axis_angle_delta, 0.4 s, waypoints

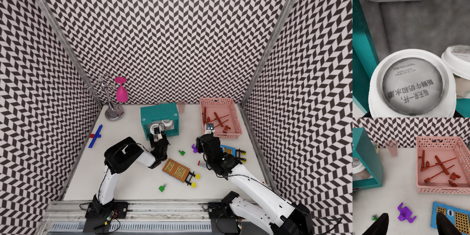R 297 -198 207, 86 1 -50, 1 -100 0, 63. L 422 87 73, 95 28 -13, 28 -96 -2, 53. Camera -119 -55 878, 64 1 -77, 0 -100 -1

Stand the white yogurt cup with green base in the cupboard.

right position: 0.0 0.0 -0.1; rotation: 0.67 -0.51 -0.54 0.6; gripper: 6.3
left position: 3.1 0.3 -0.1; rotation: -0.06 -0.97 -0.23 5.0; gripper: 5.0
